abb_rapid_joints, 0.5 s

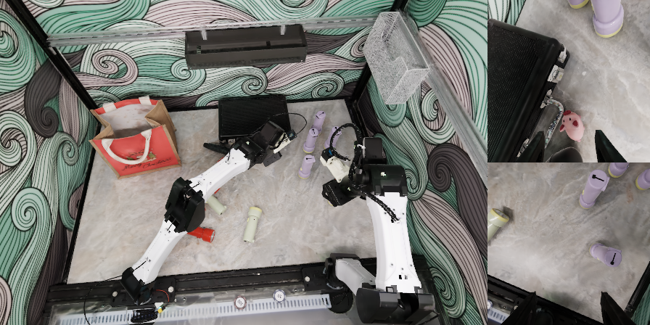R joints -7 63 73 -81 -11 -30, 210 -297 229, 33 15 -93, 42 -91 0, 60. L joints -48 147 137 -42 -11 25, 451 -151 97, 55 -33 -77, -81 -43 -40, 46. Camera -111 -27 979, 50 -2 -87, -7 -100 -2
T_ROB_R: MoveAbsJ [-7.3,63.4,72.6,-81.1,-11.2,-29.7], vmax, fine, tool0;
T_ROB_R: g_MoveTo 60.4;
T_ROB_L: MoveAbsJ [-47.9,147.2,136.8,-41.7,-10.6,24.8], vmax, fine, tool0;
T_ROB_L: g_MoveTo 46.3;

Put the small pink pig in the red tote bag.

T_ROB_L: MoveAbsJ [-46.2,154.1,141.6,-44.3,-9.7,22.2], vmax, fine, tool0;
T_ROB_L: g_MoveTo 46.1;
